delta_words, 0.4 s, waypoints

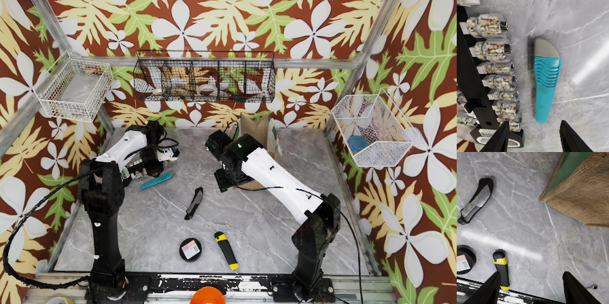R 20 669 404, 0 97 24, 93 -9 36, 63. L -314 812 550, -12 99 5, 48 10 -87, 51. Camera 886, 0 78 63, 100 0 0

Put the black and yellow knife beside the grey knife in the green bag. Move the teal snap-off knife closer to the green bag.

R left 41 down 128 near 100 tipnear 20 ccw 5 tipright 5 open 1 L right 0 tipaway 0 open 1
